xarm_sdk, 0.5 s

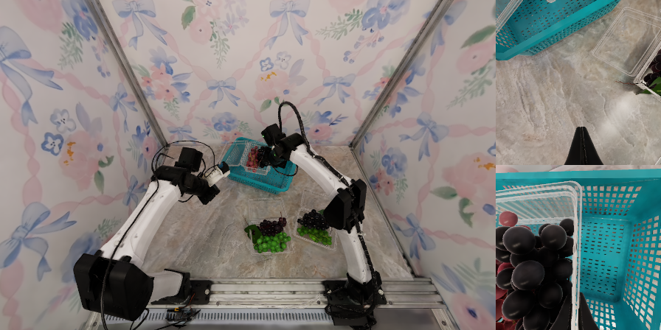R 481 -33 166, 46 9 -88, -25 -94 -22, 4. L 304 197 195, 32 -38 -87, -78 -63 -1, 0. Camera -49 74 797, 63 0 -78, 0 -100 0
right.set_servo_cartesian([480.6, -33.5, 165.6, -165.9, -24.6, -20.7])
right.set_gripper_position(35)
left.set_servo_cartesian([304.1, 196.8, 195.0, -179.5, -29.7, -51.1])
left.set_gripper_position(0)

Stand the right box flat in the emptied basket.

right.set_servo_cartesian([492.3, -20.8, 181.1, -161.5, -27.1, -22.2])
right.set_gripper_position(0)
left.set_servo_cartesian([304.2, 196.9, 195.0, -179.5, -29.7, -51.2])
